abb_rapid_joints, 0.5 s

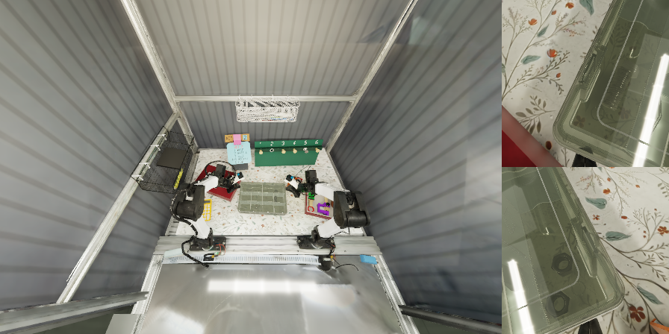R joints 1 88 40 -14 -43 -51, 309 -182 60, 32 69 -65, 90 -44 -4, 0. L joints -10 99 55 -23 38 52, 336 140 55, 19 -66 -73, -95 -32 4, 0. Camera -147 49 897, 61 1 -79, -1 -100 -2
T_ROB_R: MoveAbsJ [0.5,88.4,40.4,-14.4,-43.1,-50.9], vmax, fine, tool0;
T_ROB_R: g_MoveTo 0.0;
T_ROB_L: MoveAbsJ [-10.1,98.9,55.2,-23.3,37.8,52.2], vmax, fine, tool0;
T_ROB_L: g_MoveTo 0.0;

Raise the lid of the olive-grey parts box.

T_ROB_R: MoveAbsJ [-1.1,76.1,39.1,-16.8,-51.8,-46.8], vmax, fine, tool0;
T_ROB_L: MoveAbsJ [-9.0,87.7,49.7,-16.1,51.9,46.4], vmax, fine, tool0;
